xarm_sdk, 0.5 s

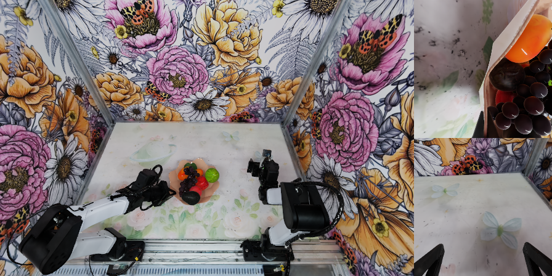R 386 -329 92, 93 -9 -37, -10 -100 1, 94. L 227 104 59, 33 -63 -70, 36 -60 72, 3. Camera -133 -39 893, 64 -2 -77, 0 -100 2
right.set_servo_cartesian([386.2, -329.4, 91.6, 178.9, -68.4, -4.5])
right.set_gripper_position(850)
left.set_servo_cartesian([227.1, 103.7, 58.5, 134.2, 1.7, 29.4])
left.set_gripper_position(27)

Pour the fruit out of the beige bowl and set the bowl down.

right.set_servo_cartesian([386.2, -329.4, 91.7, 178.9, -68.4, -4.5])
left.set_servo_cartesian([230.6, 104.4, 76.4, 133.8, 0.7, 29.6])
left.set_gripper_position(0)
